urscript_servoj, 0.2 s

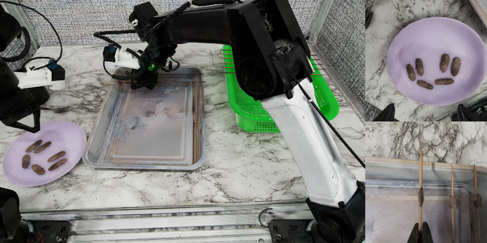R joints 40 137 116 -39 -22 -46, 403 115 69, 12 57 -81, 99 -2 14, 2. L joints 1 75 61 -73 -3 46, 217 318 132, 5 5 -100, -70 -71 -7, 67. Camera -124 -39 500, 66 2 -75, 0 -100 -2
servoj([0.6995, 2.3867, 2.0276, -0.6837, -0.3765, -0.8009]) # right
rq_move(251) # right
servoj([0.0205, 1.3169, 1.0725, -1.2765, -0.0608, 0.8034]) # left
rq_move(68) # left

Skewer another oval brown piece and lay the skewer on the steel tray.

servoj([0.6910, 2.4112, 2.0063, -0.6674, -0.3486, -0.8066]) # right
rq_move(255) # right
servoj([0.0503, 1.3266, 1.0712, -1.3298, -0.0122, 0.8332]) # left
rq_move(65) # left
